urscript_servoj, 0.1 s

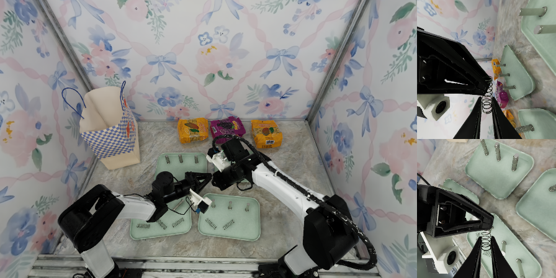R joints 30 88 69 -44 -20 0, 289 -70 156, 19 51 -83, 60 -74 -31, 16. L joints -40 103 38 58 24 97, 315 -43 148, 44 -89 -12, -1 12 -99, 17. Camera -103 -56 878, 64 1 -76, -3 -100 -3
servoj([0.5252, 1.5326, 1.2064, -0.7688, -0.3440, -0.0015]) # right
rq_move(211) # right
servoj([-0.6906, 1.8042, 0.6675, 1.0177, 0.4110, 1.6847]) # left
rq_move(210) # left

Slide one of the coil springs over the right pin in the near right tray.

rq_move(166) # right
servoj([-0.6906, 1.8042, 0.6671, 1.0169, 0.4110, 1.6835]) # left
rq_move(255) # left
